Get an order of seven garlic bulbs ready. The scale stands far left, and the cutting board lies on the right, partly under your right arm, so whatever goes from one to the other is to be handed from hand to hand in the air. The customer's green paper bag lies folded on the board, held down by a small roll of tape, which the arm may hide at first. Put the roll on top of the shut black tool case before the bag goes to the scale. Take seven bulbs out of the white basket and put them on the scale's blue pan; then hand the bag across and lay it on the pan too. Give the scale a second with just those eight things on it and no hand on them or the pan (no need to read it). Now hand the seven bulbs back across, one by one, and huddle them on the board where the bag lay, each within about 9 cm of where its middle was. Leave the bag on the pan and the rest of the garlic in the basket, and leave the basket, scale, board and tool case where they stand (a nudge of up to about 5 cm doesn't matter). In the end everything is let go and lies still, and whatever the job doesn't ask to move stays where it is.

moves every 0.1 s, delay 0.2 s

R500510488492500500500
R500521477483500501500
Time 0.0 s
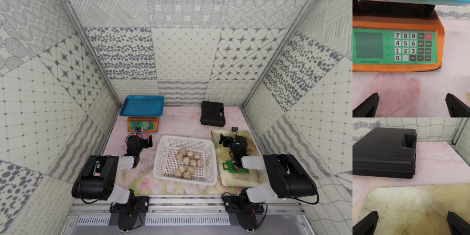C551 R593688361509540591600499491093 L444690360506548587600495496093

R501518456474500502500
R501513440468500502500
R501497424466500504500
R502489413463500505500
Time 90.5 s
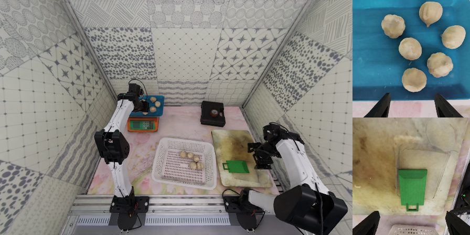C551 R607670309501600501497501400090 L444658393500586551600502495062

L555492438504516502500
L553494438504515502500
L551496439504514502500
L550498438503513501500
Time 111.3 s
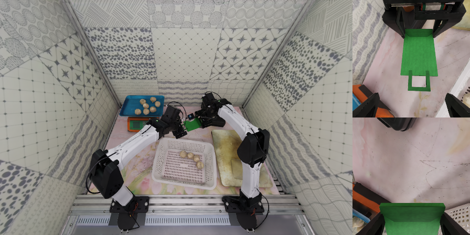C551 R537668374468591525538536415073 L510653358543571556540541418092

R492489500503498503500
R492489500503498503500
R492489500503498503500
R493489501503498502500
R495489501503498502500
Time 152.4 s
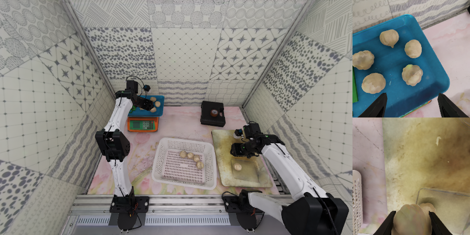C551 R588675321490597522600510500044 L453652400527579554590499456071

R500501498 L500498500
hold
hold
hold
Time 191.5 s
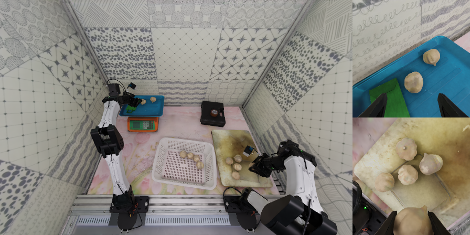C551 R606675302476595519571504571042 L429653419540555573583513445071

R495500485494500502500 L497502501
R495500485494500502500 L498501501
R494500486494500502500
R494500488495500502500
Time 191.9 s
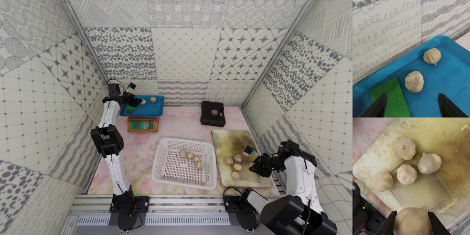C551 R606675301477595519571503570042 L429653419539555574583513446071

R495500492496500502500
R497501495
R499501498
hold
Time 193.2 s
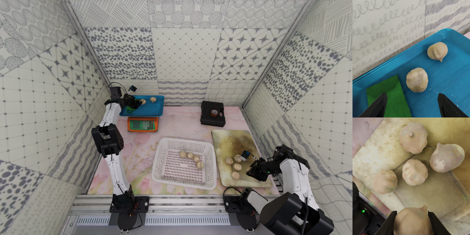C551 R605683298475596514571508570042 L428660421537555574584515447071

R504520507503500498500 L519513522502501499500
R503512506502500499500 L514501514503501499500
R502507504 L509501509
R502503504501500499514 L506501506501500499495
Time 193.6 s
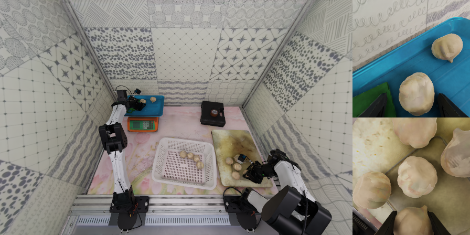C551 R604695297475596513571509570042 L432671427538557573583514446071

R502503504501500500513 L506502505500499499495
R502502504501500500508 L506502503500500499490
R502502504 L506502502500500499490
R502501504 L506502502500500499490
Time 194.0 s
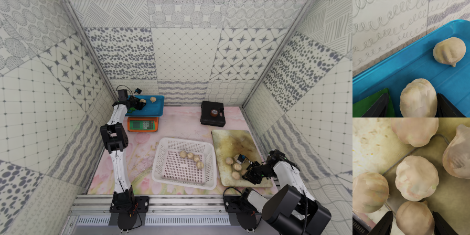C551 R604696297475596513571509570054 L432671429538556574583514446065

R501501503 L506502501500500499490
R501500503 L507501501500500499490
L506501501500500499490
L504501501500500499490
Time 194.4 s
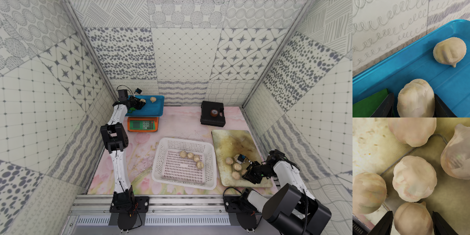C551 R605696298475596513571509570054 L432671429538556574583514446052

L501501501500499499490
L499502500500499499490
L499502500500500500495
L500502499499500500495
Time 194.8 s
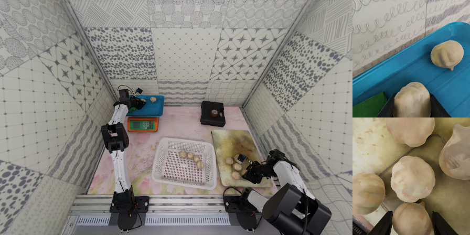C551 R605696298475596514571508570054 L434671429538556574583514446042

L500502499499500500495
L500502499499500500505
L500502499
L500501499
L500502499
hold
R496493495498500502500 L500493499502500498500
R491487489495500504500 L500485500504500497500
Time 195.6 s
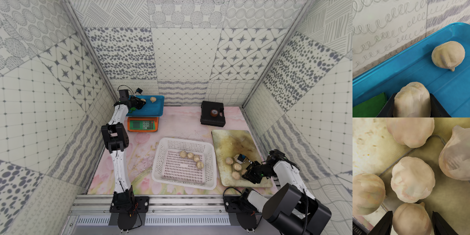C551 R605696298475596514571508570054 L434671429538555574583514447042

R489468487494501505500 L500467498509501494500
R489451487494501505500 L499450494512501492500
R489434495495506505500 L503434488515503491500
R487427499495510507500 L505418484518504491500
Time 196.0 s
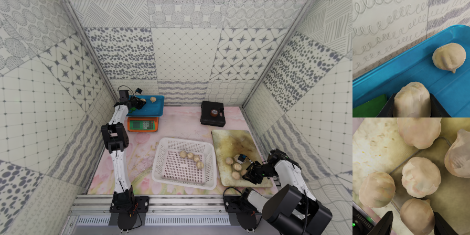C551 R604691297472595511570512570054 L434671430539553575584513447042

R477434514493517513505 L518416479519508493500
R466444528491521519505 L531420475519511494500
R451460544487523528509 L551435466515516494500
R443468555485525533506 L566450461512519494500
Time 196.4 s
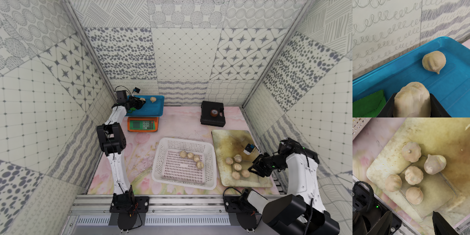C551 R602669302470594515575514565056 L436663425544546577584508446042

R439471561484525535509 L579459457509521493500
R438470564484524536507 L582462456509521493500
R439468568485524535510 L577461456509520493500
R440467571486523535507 L572460457510518493500
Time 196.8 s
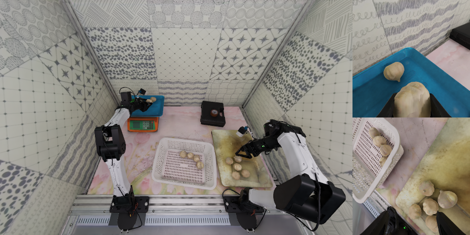C551 R586661319446583508576545548067 L455659413559542569575504434042

R441465574486523536510 L570462458511516492500
R442464577486523536507 L570466457510515492500
R442462580487522536510 L571470457510514492500
R443460582488521536506 L571472458510514492500
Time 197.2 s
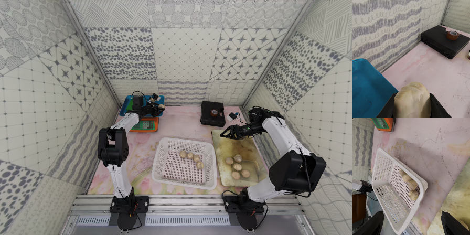C551 R568654340423563510564573524080 L479659399572539557562499422042

R440466574493517532508 L569474459510513492500
R438471567497514528505 L567476461509512492500
R440490547502507518500 L557476466509510493500
R444506533504503510500 L548476471509508494500
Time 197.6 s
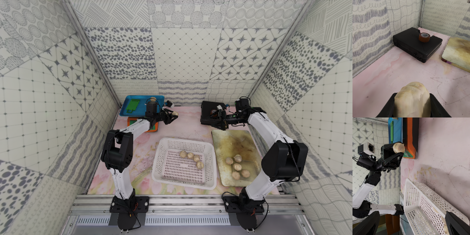C551 R552648359411542519544590503089 L500662386581537546551495414042

R460513519505500504500 L531475480509505495500
R473515511506499500500 L519476487508503496500
R488507509506501499500 L508475495508501496500
R495502509506502499500 L502474499508500496500
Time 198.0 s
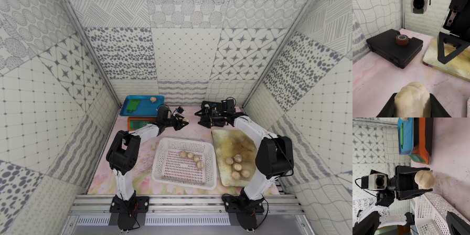C551 R532651367406531518531595499091 L520665374587535534539493408042

R498501509506502499500 L499474501508499496500
R498501508505502499500 L498475501507499496500
R498501507505502499500 L498474501507499497500
R498502507504502499500 L498474501507500497500
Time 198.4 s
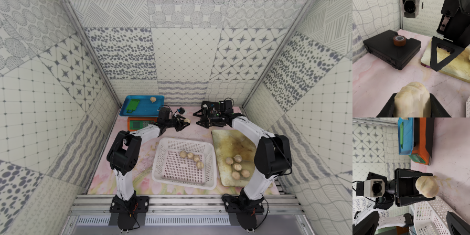C551 R531651367406530518531595501091 L521665373588534534538494408042

R498501506504501499500 L499475501507500497500
R498500505 L499479500506500497500
R499501503 L500487500504500498500
L500497500
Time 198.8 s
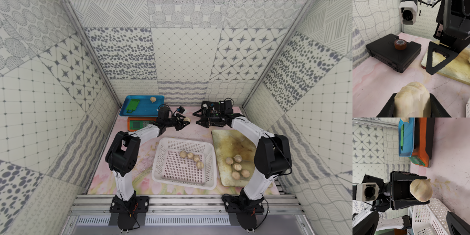C551 R530652369407530520532595503091 L521661373588531536539497408042

L500504499
L500506499
L500505499
L500503500
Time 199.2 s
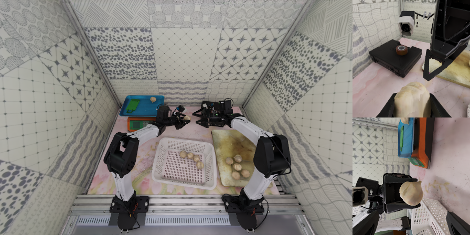C551 R530652369407531521532595504091 L521658373589528537539499408042

L500503500
L500503500
L500503500
L500503500
L500503500
R494499504500502500500 L500503500
R488500509500503501500 L500503500
R476505511500503501500 L501503500
R467509513 L501503500
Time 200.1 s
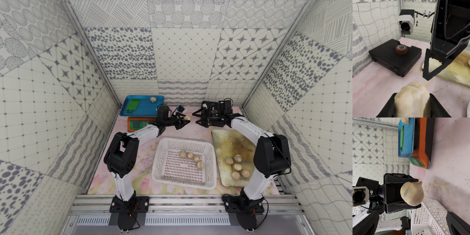C551 R530652369407531521532595505091 L521658373589528537539499408042

R469510511499502500500 L500503500
R475507509 L500503500
R487500508501502500495 L500502500
R495496507502502501495 L501502500
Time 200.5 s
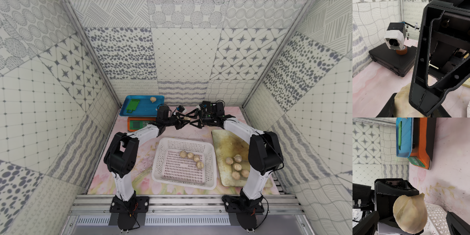C551 R519657370407531519533594503091 L521658373589528537539499408042

R499495507502502501490 L500502500
R500496506501502501490 L500502500
R500497505500502501490 L500502500
R501498505500501500490 L500502500
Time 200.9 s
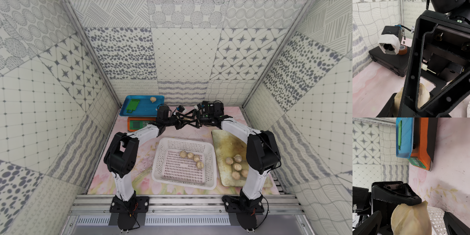C551 R517657371407531519533594504082 L521658373588528537539499408042

R501498505500501500490 L500502500
R501498504500501500490
R501499502500501500490
R501500501500501500490
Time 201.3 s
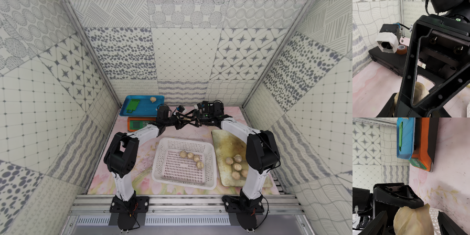C551 R516657372407531520532595505068 L521658373588529537539499408042

R501500501500501500490
R501500500500500500490
R501500500500500500490
R501500500500500500490
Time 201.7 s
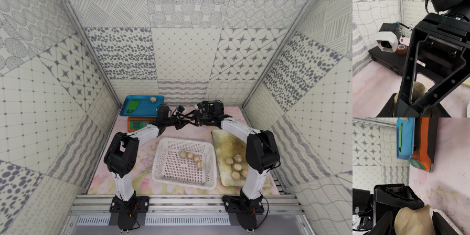C551 R516657372407531521532595504053 L521658373588529537539499408042

R501500500500500500490
R500500499500500500490
R500498499500499501490
R500498499500499501495
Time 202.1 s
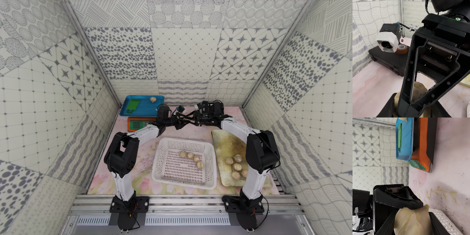C551 R517657372407531521533594504041 L521658373588529537539499408042

R500499499500499501495 L499500500500500500533
R499499498500499501495 L499499500500500500533
R505500494500498500505 L495498495499501501520
R510501490500497499500 L491497491499503501500
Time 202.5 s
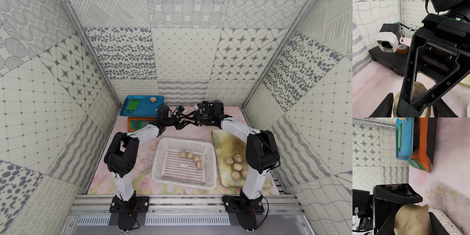C551 R517657372407531521533594504040 L521658373588529537539499408063

R526504480501495493500 L478491487498502501500
R541507472501495488500 L466481485
R556507453502493478500 L456471498501498502500
R561505437504491470500 L454465511502495502500
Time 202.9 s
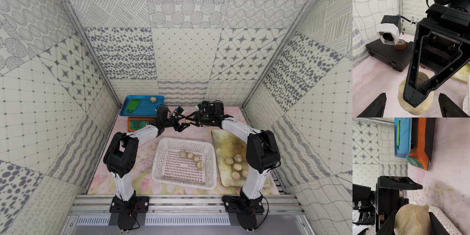C551 R520659371408534519535593504040 L518661371588532535538494408074

R562505425504490463500 L452472532501491503500
R564509421503491459500 L452478546500488504500
R566514421501492457500 L449482555500487505500
R569517422500494456500 L447494558498486506500
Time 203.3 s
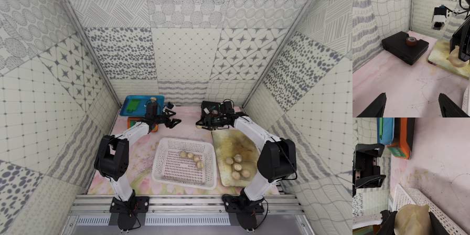C551 R537658358418555518557581512040 L502654378584534542547493412074

R571517424499494456500 L442504557495484507500
R571516424499495456500 L440507555495483507500
R569513426500495457500 L437508552495483507500
R568512428501495458500 L435508550496483507500
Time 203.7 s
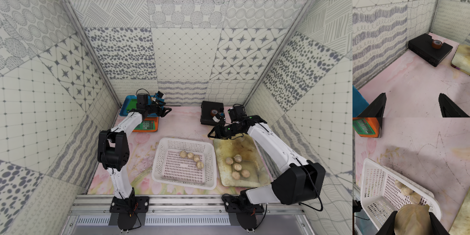C551 R554659338444581518583553520040 L485651397575538554560494421074

R560519433502495465500 L434510547496483507500
R552528438502495471500 L434512545496483507500
R539537448499496481500 L443510539497485507500
R529539458498497489500 L452508533498488506500
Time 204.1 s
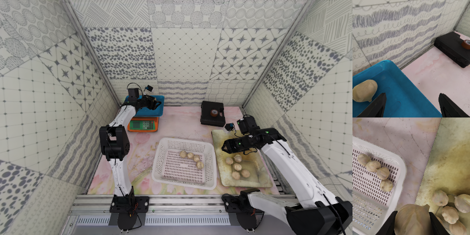C551 R572662319473594523595521524040 L464653415562543565574494433074

R520532470497500494500 L467503523500492505496
R515525478496501496500 L478498517502495504500
R509512487498501497500 L489497509502497503500
R507507492498500497500 L493496505502499503500
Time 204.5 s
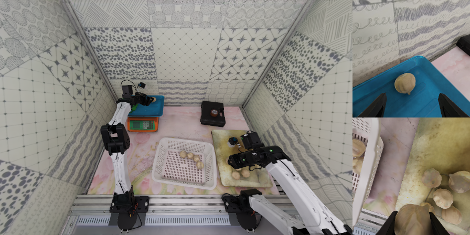C551 R579673306482596521596512526040 L449656425552546572582495443072

R506504493499500497500 L495497503501499503500
R506503492498500497500 L495496503502499503500
R506504491498500497500 L495497503502499503500
R506504491498500497500 L495498503502499503500
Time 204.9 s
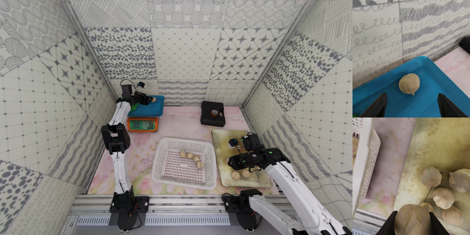C551 R580674306482596522596512525040 L448656426551546572583496444071

R505503492498500498500 L496498502
R503502493498500498500 L497498502
R502502495 L498499501
R501501496 L499499501
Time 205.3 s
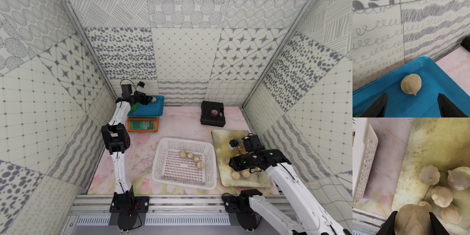C551 R581675305484596522596510525040 L448655427550547573583498444071

R500501498
hold
hold
hold
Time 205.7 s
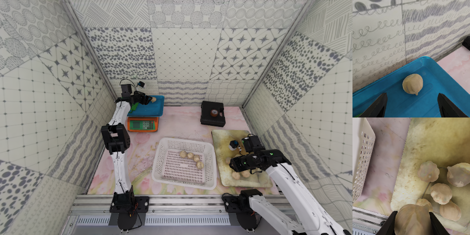C551 R581675304485597520596509525040 L447655427549547573583499444071

R499505506502500501500 L500503503502500500500
R498510512505500501500 L501506507504500500500
R498526514506500501500 L503523508503500500500
R497537515507500501500 L506542508500500499500
R498540511505500501500 L513551512496500499500
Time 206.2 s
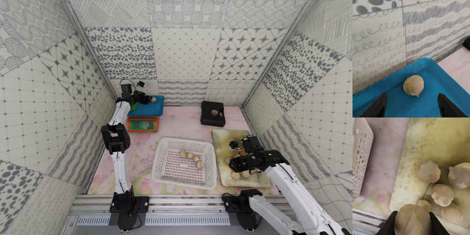C551 R581678304485597520596509525040 L447655428549545574583501444071

R499535510504500501500 L518547518494499499500
R499524510504500501500 L520530520497500499500
R498519507503500501500 L522511519
R498511505502500501500 L517498511
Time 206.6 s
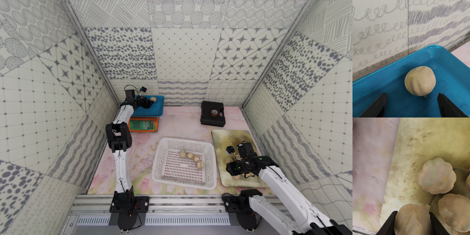C551 R582692303486597519596510525040 L448671432549548573583499445071

R499506504501500501500 L512499505500500499500
R499502504501500501514 L507502501498500499495
R498503504501500501512 L506503501498500498495
R498503504501500501508 L506503501498500498490
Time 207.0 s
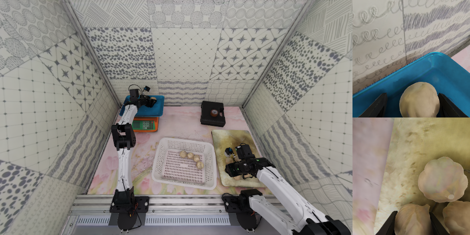C551 R582696303486597519596509525042 L452671436549547574583501444070

R499502503 L506503499498500498490
R499501503 L506503498498500498490
R499501502 L506502498498500498490
R499501502 L506502498498500498490
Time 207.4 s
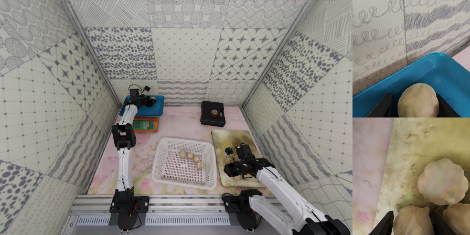C551 R582696303485597520596509525052 L452671437549547574583501444057

R499501502 L506502498499500499490
L505502499499500499490
L503500499500500500490
L502501498499500500495
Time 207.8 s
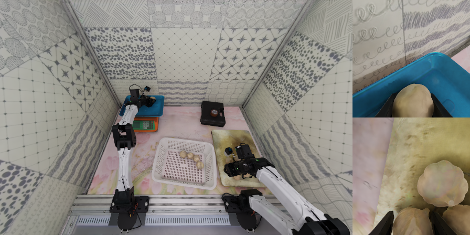C551 R582696304485597520596509525052 L453672437550547573583499444044

L502501498499500500495
L502501498499500500495
L502501498499500500505
L502501498
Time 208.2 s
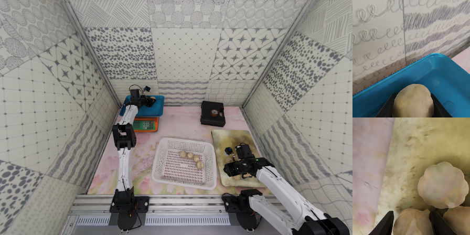C551 R581696304485597520596510525052 L453672437550546574583499445044

L502501498
L502501498
L502501498
L502501498
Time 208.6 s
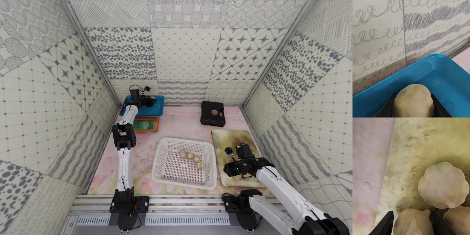C551 R581696304485597520596510525052 L453672437549546574583500445044

R501495493497500499500 L502491499501501498500
R501491487494500499500 L502481499504501496500
R501473484492500499500 L500463497509501493500
R501456486493500499500 L499445495514502491500
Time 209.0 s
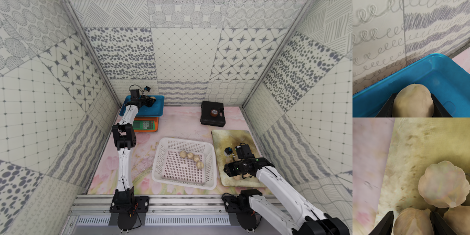C551 R581696303485597519596510525052 L453672437549546574584499445044

R496437495497500503500 L500430491518504490500
R492428499499500506500 L500416489522505491500
R480431514499501515505 L510417481523508493500
R470437529499502523505 L521423474523511496500
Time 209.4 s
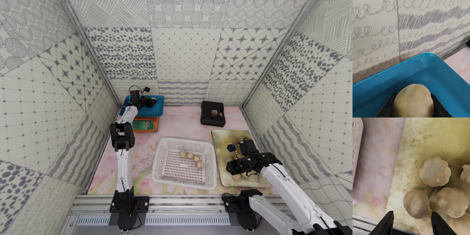C551 R581682303484597517596512525052 L455670433553543573583492445044

R460451546497503533511 L537437464520516498500
R453459559496505540508 L552450457518519499500
R450462566495506543512 L561459453516521499500
R449457571497507545508 L562463451516520500500
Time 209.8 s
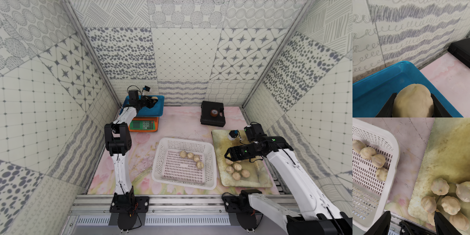C551 R575664313468593519593527524060 L461660424560537572579491439044

R450454575497508546513 L559463453517518499500
R452453576497509546509 L555464455517516499500
R454452578497508545512 L555467457517515498500
R455451580497508544508 L555470458517514497500
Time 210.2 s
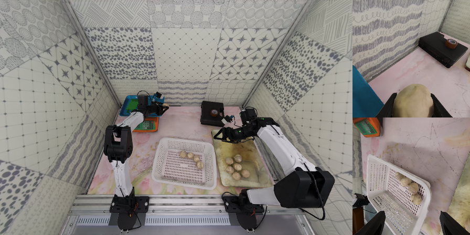C551 R560656338432571517573567511077 L486660403574537556563489423044

R452460573499506538510 L555475458516513497500
R447470563501503532506 L554478459515512496500
R443486542503500521500 L547477467514510496500
R445501528504499513500 L539477475514507496500
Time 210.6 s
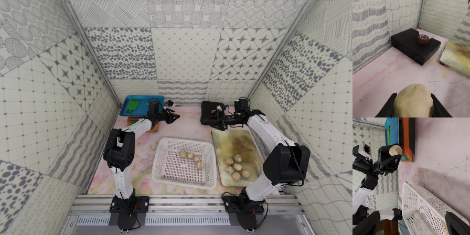C551 R549649362413543523544590501090 L506663384583536542549490413044

R458510512503497506500 L524474488513504495500
R471512505502497502500 L514473496512502495500
R485507505 L504470506512500495500
R493503505 L499468511512498495500
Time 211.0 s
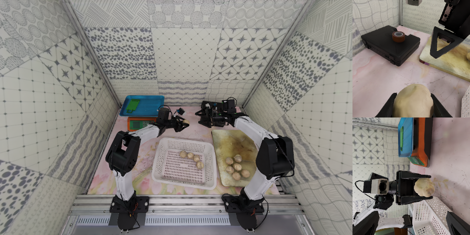C551 R533651368407531521532595502091 L521666371587537532538490408044

R495502504 L496467513512498495500
R495503504 L496467513512498495500
R495503503 L496468513512498495500
R495503503 L496469513512498495500
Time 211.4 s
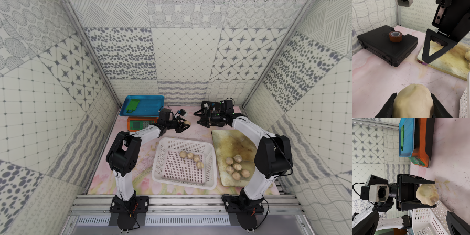C551 R532651369407530520532595504091 L522667370587537532537491408044

R496503502 L498471512511498495500
R497502502 L498477510509499496500
R499501501 L498485508506499497500
L499492506503499498500
